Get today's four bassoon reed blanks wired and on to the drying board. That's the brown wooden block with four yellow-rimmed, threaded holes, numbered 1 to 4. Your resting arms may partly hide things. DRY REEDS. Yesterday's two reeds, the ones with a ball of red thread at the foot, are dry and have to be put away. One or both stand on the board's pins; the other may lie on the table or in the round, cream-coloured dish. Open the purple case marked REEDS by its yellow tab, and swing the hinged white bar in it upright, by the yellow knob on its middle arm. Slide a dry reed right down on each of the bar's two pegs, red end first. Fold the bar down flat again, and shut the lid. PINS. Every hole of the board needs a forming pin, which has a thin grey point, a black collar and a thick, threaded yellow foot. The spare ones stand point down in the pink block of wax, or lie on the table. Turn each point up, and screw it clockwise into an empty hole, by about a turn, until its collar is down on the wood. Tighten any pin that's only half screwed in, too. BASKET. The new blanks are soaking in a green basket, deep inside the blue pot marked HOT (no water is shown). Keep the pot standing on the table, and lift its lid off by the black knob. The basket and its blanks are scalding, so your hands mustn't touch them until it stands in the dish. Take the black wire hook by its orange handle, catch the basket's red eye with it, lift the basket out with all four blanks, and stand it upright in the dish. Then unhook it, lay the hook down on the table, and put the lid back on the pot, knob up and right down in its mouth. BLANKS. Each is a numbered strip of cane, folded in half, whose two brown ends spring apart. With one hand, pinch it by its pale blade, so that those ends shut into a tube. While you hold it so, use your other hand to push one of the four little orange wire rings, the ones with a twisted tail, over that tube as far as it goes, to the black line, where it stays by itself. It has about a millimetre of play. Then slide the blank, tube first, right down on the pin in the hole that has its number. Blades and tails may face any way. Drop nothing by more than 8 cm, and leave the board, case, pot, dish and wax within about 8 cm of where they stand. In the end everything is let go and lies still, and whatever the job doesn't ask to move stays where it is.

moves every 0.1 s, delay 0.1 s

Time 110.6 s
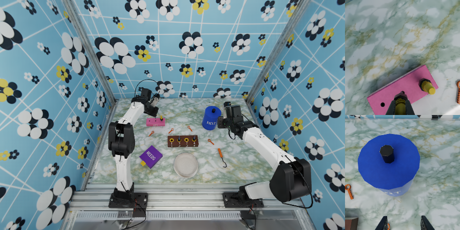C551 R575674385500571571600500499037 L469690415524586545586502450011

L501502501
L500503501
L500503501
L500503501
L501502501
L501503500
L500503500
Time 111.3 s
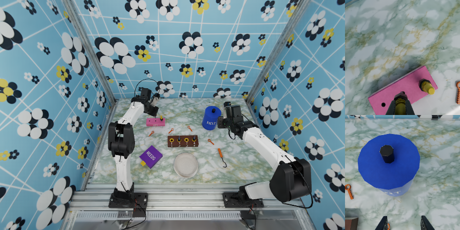C551 R575674385500571571600500499037 L469690416525585546586502450011

L500503500
L500503500
L500503499
L500503499
L500503499
L500503499
R491492497503495500500 L500502497498500500490
R481485494507489501500 L500501495
R464469483515478502500 L502497487493498497490
R446454472522469503500 L503494479489496494490
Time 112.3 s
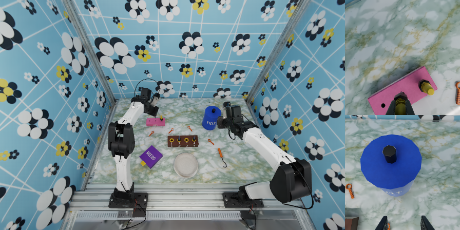C551 R573673384498569572600500503037 L469690415525585546586501450011

R434442457529460504500 L512488466482491485490
R429436450534456504500 L521482456478487478490
R433441440538455503491 L538474446472485469490
R436445435541455502491 L551468439469484462490
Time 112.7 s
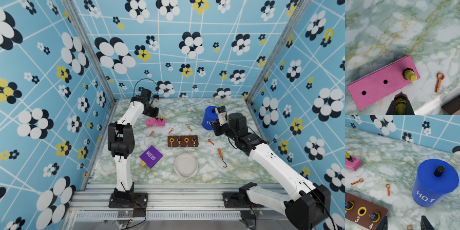C551 R555658370466548581592497540035 L472689407534588533589482458011

R447455433545458499495 L564464435465486459490
R455460432549462497500 L572465433462489457490
R471479444551474492500 L574462434458493458490
R482493455552484488500 L571460434456495459490
